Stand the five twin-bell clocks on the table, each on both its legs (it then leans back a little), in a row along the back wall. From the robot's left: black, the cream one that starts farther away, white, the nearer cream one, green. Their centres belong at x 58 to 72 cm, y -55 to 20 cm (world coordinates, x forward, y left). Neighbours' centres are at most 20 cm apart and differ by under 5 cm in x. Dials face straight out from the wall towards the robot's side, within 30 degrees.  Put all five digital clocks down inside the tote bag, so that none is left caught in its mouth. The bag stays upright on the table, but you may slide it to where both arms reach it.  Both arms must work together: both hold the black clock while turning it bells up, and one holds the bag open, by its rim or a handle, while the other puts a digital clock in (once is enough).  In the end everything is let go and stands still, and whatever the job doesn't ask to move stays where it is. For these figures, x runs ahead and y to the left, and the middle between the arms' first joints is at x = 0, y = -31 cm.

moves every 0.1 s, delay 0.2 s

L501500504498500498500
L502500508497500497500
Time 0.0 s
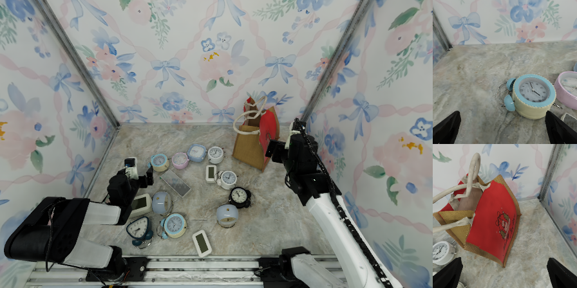C551 R563630357512546588598507483092 L414678359498532595600505501092

L504498520494499492500
L506493530492498488500
L508494537488496483500
L510501535483496481500
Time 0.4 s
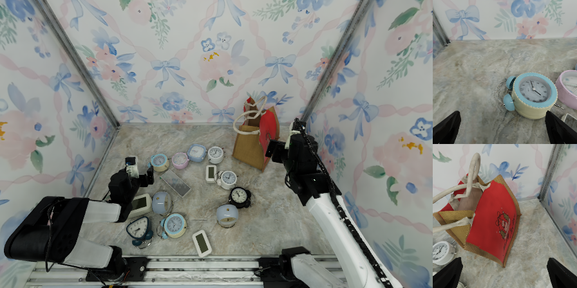C551 R563630357512546588598507483092 L414678362498536593600502502092

L512509530479495479500
L513515524476495479500
L513516519475494479500
L514514517475493479500
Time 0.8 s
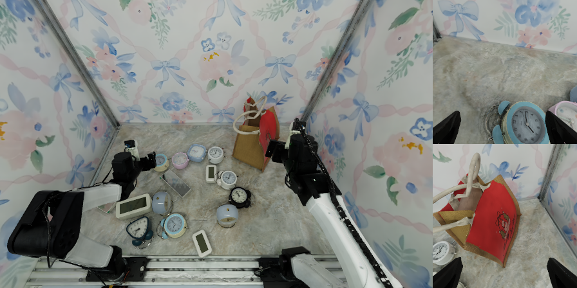C551 R563630357512546588598507483092 L415673376500544590599486507092

L514511515475492479500
L514509513475491480500
L513508510475490480500
L513508506475489481500
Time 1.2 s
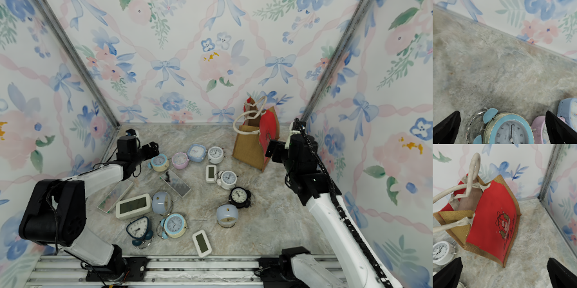C551 R563630357512546588598507483092 L418672385504560580593470519092

L513508502475488482500
L512507499474488482500
L512506495474487483500
L511505493474486484500
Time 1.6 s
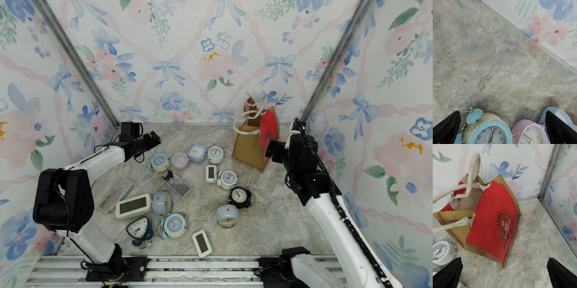C551 R563630357512546588598507483092 L420670391507573568584459535092

L511505488474485485500
L511505485474485486500
L511506481473484486500
L511506478473484487500
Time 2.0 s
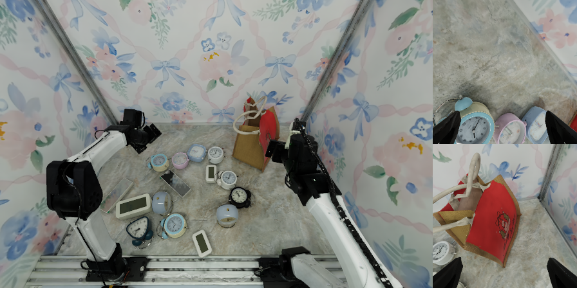C551 R563630357512546588598507483092 L423668393511583554571456554092

L510509475473483488500
L510511472473483489500
L510514470473482490500
L510515470473482491500
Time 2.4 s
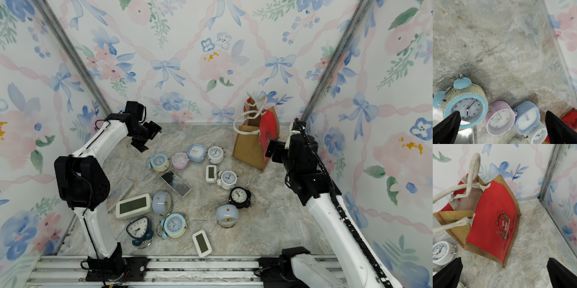C551 R563630357512546588598507483092 L424666391515591539556460572092

L510515470473481492500
L509514470473481492500
L509516469474481493500
L508518468474482494500
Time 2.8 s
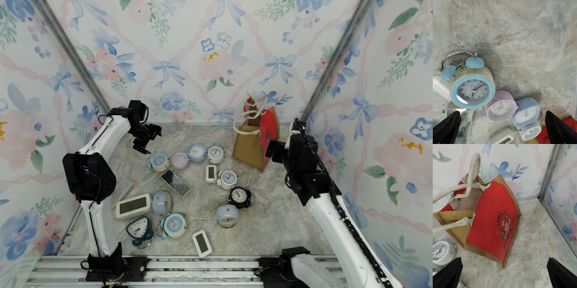C551 R563630357512546588598507483092 L426669387518596522539472588092

L507520472477486496500
L506520479482490498500
L505518483485493499500
L505515485488495499500
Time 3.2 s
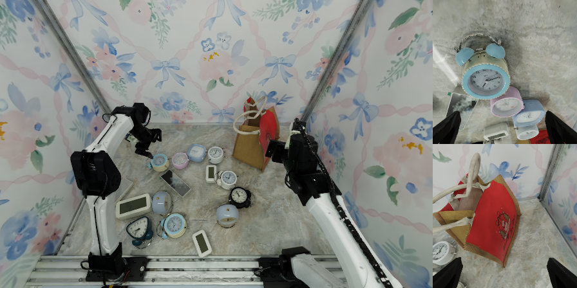C551 R563630357512546588598507483092 L427673382520598508524487596092

L505511488490496499500
L504511489492498499500
L504512489492499500500
L504514490492499500500
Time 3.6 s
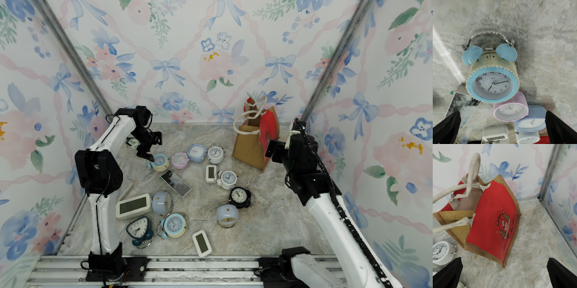C551 R563630357512546588598507483092 L427677380521598503519493598092

L504515490492499500500
L504514490492499500500
L504511490493500500500
L503509490493500500500
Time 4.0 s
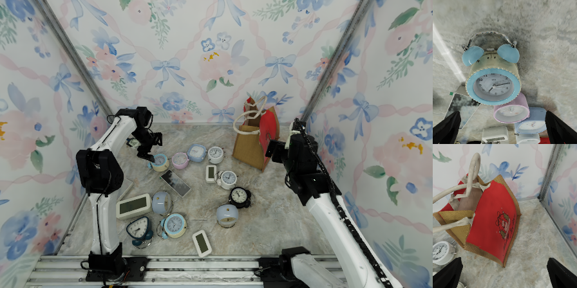C551 R563630357512546588598507483092 L428678380521598501518495598092

L503509490494500500500
L503509490494500500500
L503508491494500500500
L502506492495500500500
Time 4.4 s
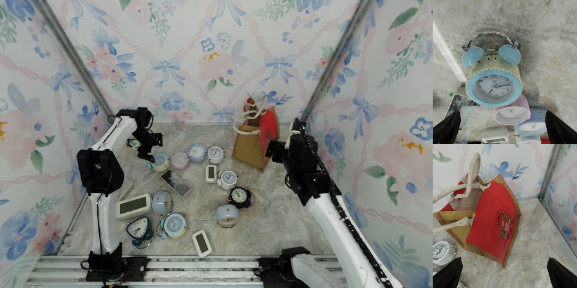C551 R563630357512546588598507483092 L428679380521598500518496598092

L501503494496499500500
L500499497
L500497499
L500497501
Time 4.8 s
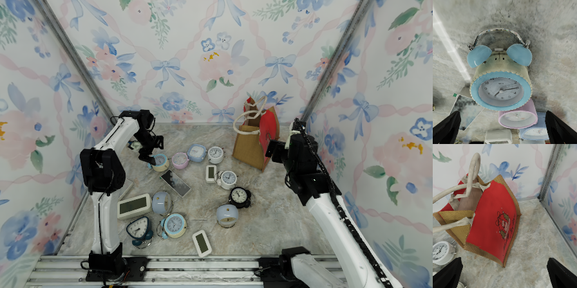C551 R563630357512546588598507483092 L429682377521598495518501598092

L500497501
L500497502
L500497502
L500497502
L500497502
L500498502
L500498501
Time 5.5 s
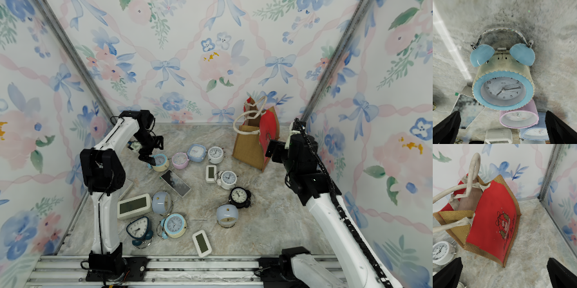C551 R563630357512546588598507483092 L429681377521598495518502598092

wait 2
L500501500
L500503500501499500500
L501509499501497500500
L501515499501496500500
L501517500502497500500
L501513504504498500500
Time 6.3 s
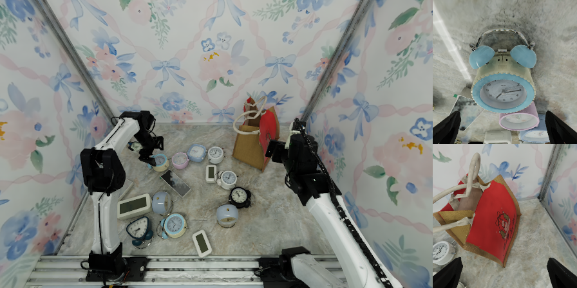C551 R563630357512547588598507483092 L429684376521598493516503599092

L501507506505499500500
L501505504504500500500
L501504504504500500500
L501505503503500500500
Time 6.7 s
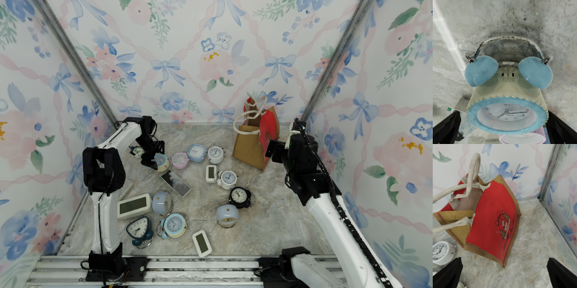C551 R563630357512547588598507483092 L429690376521598493514504599092

L501506502503500500500
L500505502
L500506501
L500506502
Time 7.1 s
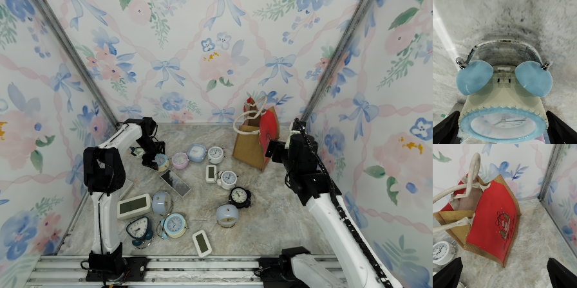C551 R563630357512547588598507483092 L429692377521598494514503599092

L500504502
L500502501
hold
hold
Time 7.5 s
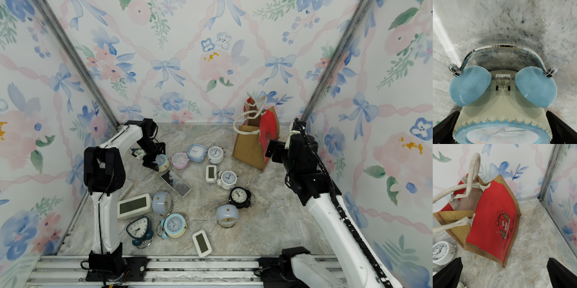C551 R563630357512547588598507483092 L429694377521598495514502599092

hold
hold
hold
L500496501
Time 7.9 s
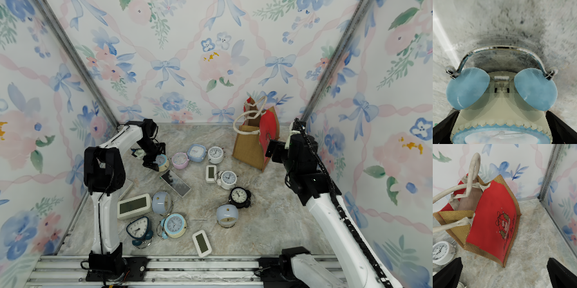C551 R563630357512547588598507483092 L429695377521598495514502599092

L500495502
L500495502
L500496501
hold
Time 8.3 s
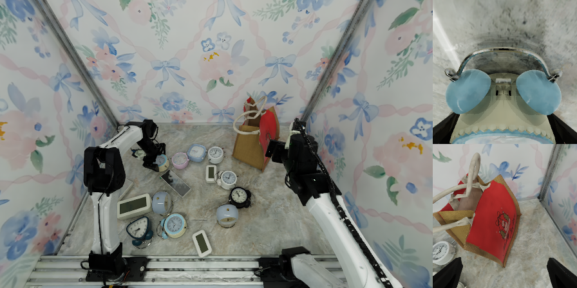C551 R563630357512547588598507483092 L429695377521598496514501599092

L500500500500500500469
L500500499500500500469
L500500500500500500480
L500500499500500500480
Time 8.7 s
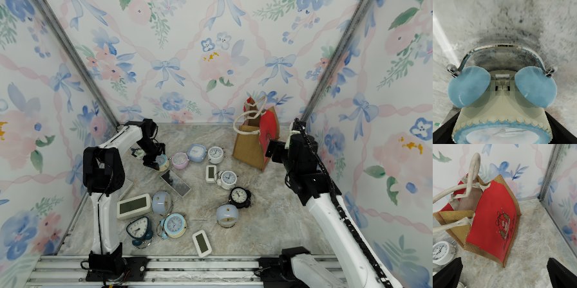C551 R563630357512547588598507483092 L429694377521598496514501599083

L500500500500500500480
L500496500
L500492500
L500480500
L500469500
L500455502
L500448502501501500490
L500453504503504501490
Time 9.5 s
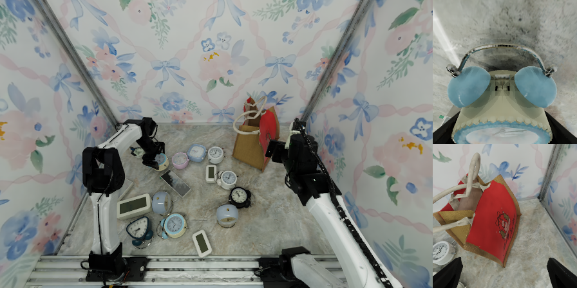C551 R563630357512547588598507483092 L429690377521598496514501599083

L499462505505507501490
L499480511508512503490
L499490518511516504490
L498496526515518506490
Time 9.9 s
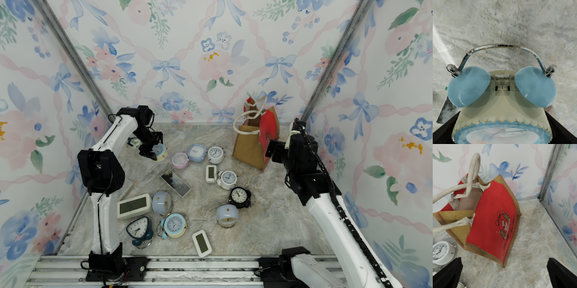C551 R563630357512547588598507483092 L429676381521598503516493598083

L498497534519520506490
L498498539521520507490
L498499541522521508490
L498499540523520509490
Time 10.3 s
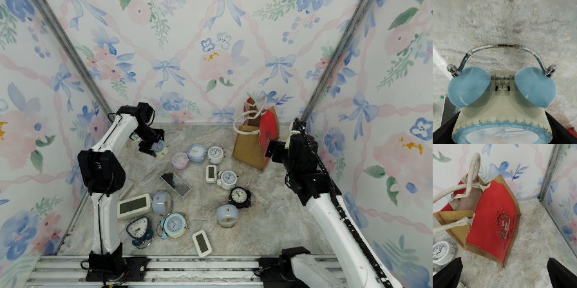C551 R563630357512547588598507483092 L430674386519598511531484594083

L498500540523520510490
L498496540524520510490
L498488544527520511490
L498484545528519512490
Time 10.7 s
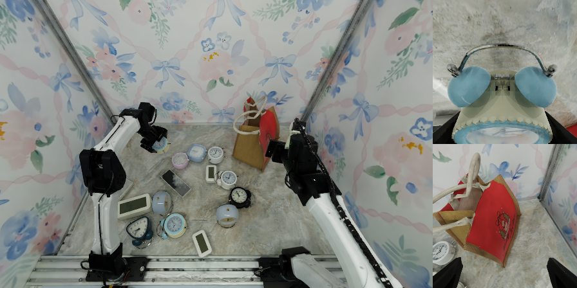C551 R563630357512547588598507483092 L430677393516596522549473583083

L499481545529519512490
L499481544529518513490
L499481543529518514490
L498479543529517515490
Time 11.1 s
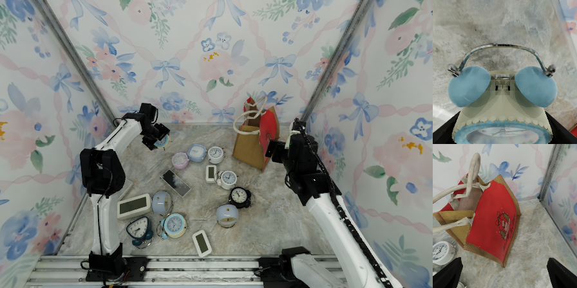C551 R563630357512547588598507483092 L430678401513592537565464567083

L499477543530517515490
L498475543531516516490
L498473541532515516490
L498470540532514517490
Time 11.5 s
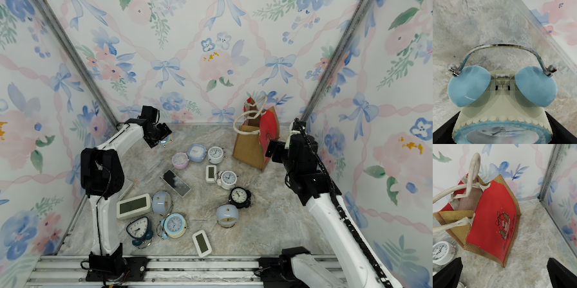C551 R563630357512547588598507483092 L430680407511586550578462549083

L499468540533514517490
L499465539533513518490
L499463537534512519490
L498462534534511519490
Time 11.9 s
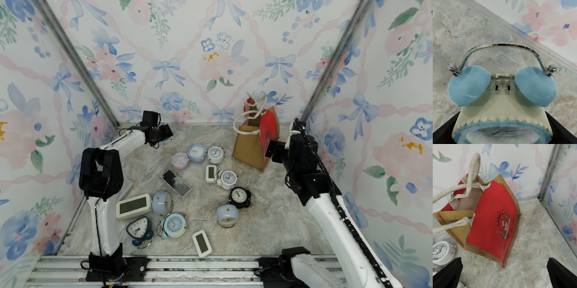C551 R563630357512547588598507483092 L430682412508577564589466530083

L498460532534510519490
L497458529535509520490
L497456527535508520490
L497460524533507519490
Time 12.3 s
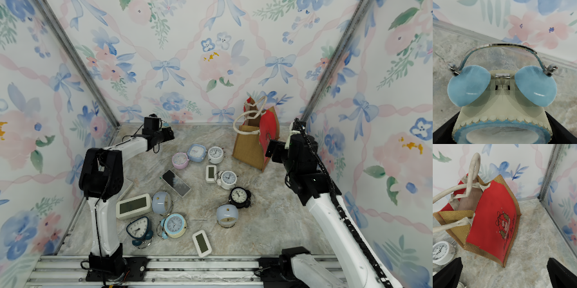C551 R563630357512547588598507483092 L430683416505565576596477513083

L498463522531506518490
L498475520525504514490
L498489517519502511490
L498495515514501507490
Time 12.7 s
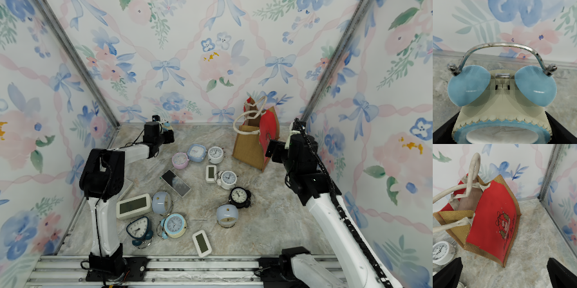C551 R563630357512547588598507483092 L430682418503551586600491502083

L498507512509500505490
L498514509505500504490
L498517508504500504490
L498515507504500503490
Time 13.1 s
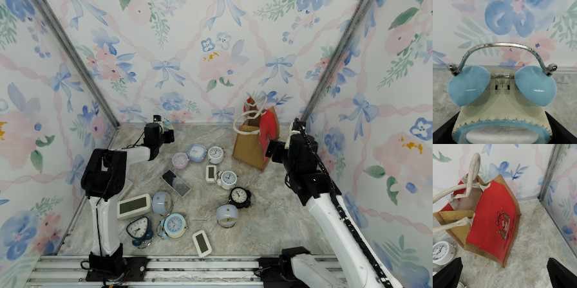C551 R563630357512547588598507483092 L429682420502545589600497500083

L498509508505500503490
L498507508506499502490
L498506509506499502490
L498508508505499502490
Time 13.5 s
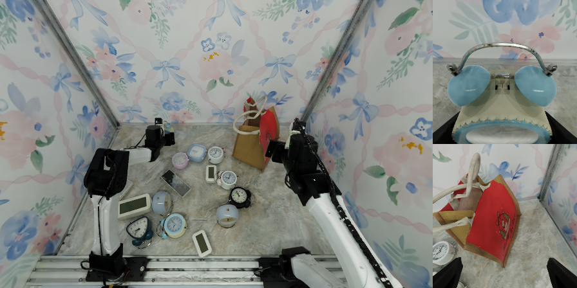C551 R563630357512547588598507483092 L429686419502547588600498499083

L498510508505500502490
L499509508505500502490
L499508508505500502490
L499505508505500502490
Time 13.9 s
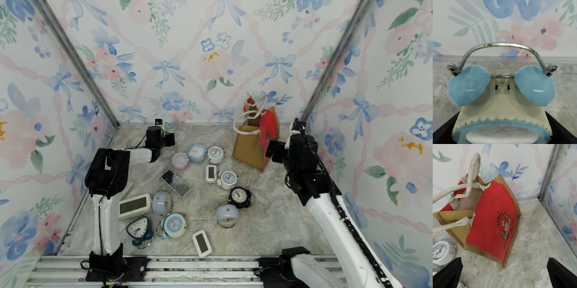C551 R563630357512547588598507483092 L429688419501548588600499500083

L499502508506500502490
L499501508506500502490
L499501508506500502490
L499501508506500501490
